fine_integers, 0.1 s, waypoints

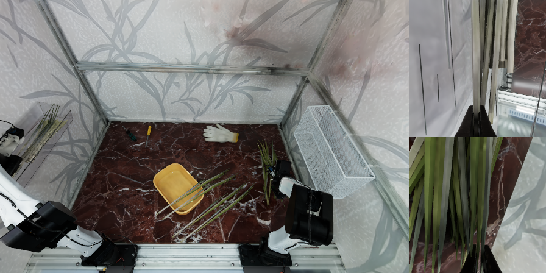R 271 -471 38, 20 -56 -80, 27 -76 60, 6. L 186 572 360, 25 42 -87, -1 -90 -44, 6. Camera -109 -39 895, 64 -2 -77, 0 -100 3
27053,-47106,3753,24698,4277,1460,605,18555,57207,36016,-26711,949,-3344,648

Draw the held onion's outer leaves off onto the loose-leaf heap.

26811,-47415,3901,24647,4227,1356,404,18599,57194,35505,-26806,1047,-3111,436
